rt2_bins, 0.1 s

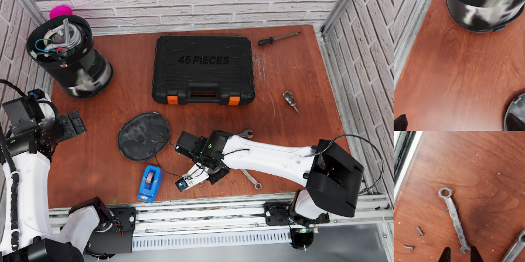R 140 -30 63, 0 4 -100, 84 55 2, 19. L 269 404 165, 53 18 -83, 34 -94 1, 94. Camera -21 19 856, 35 -2 -94, -4 -100 1

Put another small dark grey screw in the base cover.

0 123 122 122 127 129 133 202 128 128 128 128 128 128 0
